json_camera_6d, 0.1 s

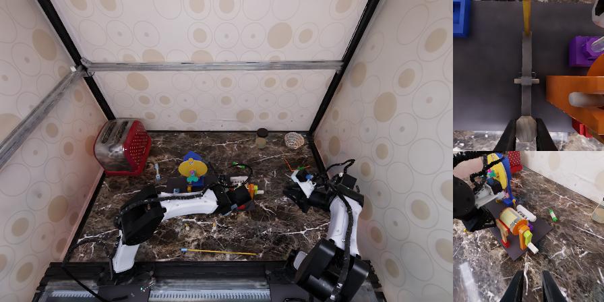R 231 148 760, -70 -14 70, 62 -60 50, 19. L -15 226 882, -4 18 98, 100 -7 5, 21. Camera 885, 0 -64 -77
{"right": {"position": [0.231, 0.148, 0.760], "rotation": [-0.350, -0.789, -0.504, 0.624, -0.598, 0.503], "gripper": 0.019}, "left": {"position": [-0.015, 0.226, 0.882], "rotation": [-0.075, -0.982, 0.173, 0.996, -0.066, 0.054], "gripper": 0.021}}

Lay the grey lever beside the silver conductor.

{"right": {"position": [0.230, 0.148, 0.760], "rotation": [-0.350, -0.790, -0.504, 0.624, -0.598, 0.504], "gripper": 0.019}, "left": {"position": [-0.016, 0.233, 0.892], "rotation": [-0.067, -0.982, 0.175, 0.997, -0.059, 0.053], "gripper": 0.010}}
